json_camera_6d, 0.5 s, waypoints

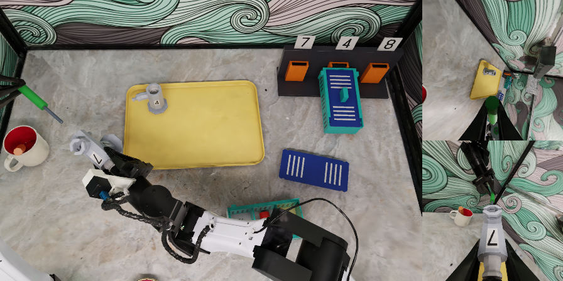R -222 37 747, -74 -63 25, 60 -78 -20, 36. L -413 -116 774, 62 -30 72, 46 -61 -64, 18. Camera 901, 0 -43 -90
{"right": {"position": [-0.222, 0.037, 0.747], "rotation": [-0.321, -0.001, -0.947, 0.595, -0.778, -0.201], "gripper": 0.036}, "left": {"position": [-0.413, -0.116, 0.774], "rotation": [-0.632, -0.736, 0.244, 0.461, -0.610, -0.645], "gripper": 0.018}}

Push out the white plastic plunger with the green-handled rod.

{"right": {"position": [-0.166, -0.002, 0.838], "rotation": [-0.173, -0.303, -0.937, 0.304, -0.922, 0.242], "gripper": 0.000}, "left": {"position": [-0.486, -0.111, 0.789], "rotation": [-0.497, -0.841, -0.213, 0.774, -0.319, -0.548], "gripper": 0.000}}
